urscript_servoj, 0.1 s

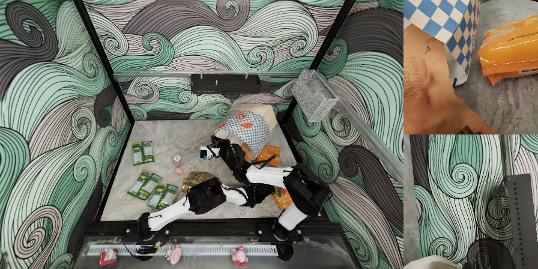R joints 43 95 47 45 16 -82, 381 -4 243, 88 46 -5, 10 -9 99, 3. L joints -74 151 106 16 -58 -11, 299 -243 47, 94 -22 -27, -28 -93 -23, 6. Camera -153 60 887, 65 0 -76, 0 -100 0
servoj([0.7454, 1.6553, 0.8202, 0.7795, 0.2738, -1.4258]) # right
rq_move(246) # right
servoj([-1.2907, 2.6383, 1.8510, 0.2783, -1.0174, -0.1983]) # left
rq_move(239) # left

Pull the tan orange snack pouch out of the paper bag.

servoj([0.7462, 1.6511, 0.8242, 0.7798, 0.2874, -1.4220]) # right
rq_move(255) # right
servoj([-1.2891, 2.6390, 1.8555, 0.1528, -0.9971, -0.3061]) # left
rq_move(241) # left
